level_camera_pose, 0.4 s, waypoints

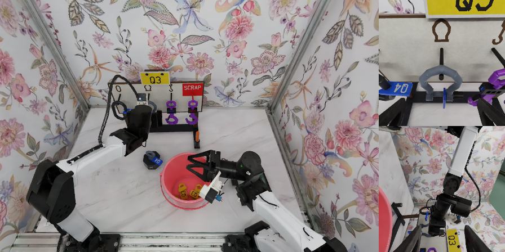R 11 576 321, -99 -7 14, 7 -100 3, 55. L -178 616 595, -4 33 94, 100 0 4, 93. Camera 880, 1 77 64, 100 -1 0
R503644330401493514507400503055 L455654399496533594600500504093

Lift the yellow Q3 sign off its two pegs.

R503644331401493516507400503055 L460639403503524597587452509094
